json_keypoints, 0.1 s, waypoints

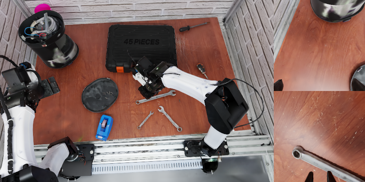R 263 -46 61, 2 18 -98, 63 -77 -13, 18. L 268 404 165, 53 18 -83, 34 -94 1, 94. Camera -21 19 856, 35 -2 -94, -4 -100 1
{"right": {"points": [260.1, -67.8, 179.3, 250.6, -31.2, 63.8, 274.6, -60.6, 58.9]}, "left": {"points": [204.6, 381.9, 263.7, 287.9, 350.2, 165.1, 249.1, 457.6, 163.9]}}

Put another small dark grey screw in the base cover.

{"right": {"points": [244.2, -144.0, 186.8, 237.4, -118.8, 68.0, 251.5, -155.4, 65.9]}, "left": {"points": [204.8, 381.2, 263.7, 287.5, 349.9, 164.6, 248.5, 457.2, 163.9]}}
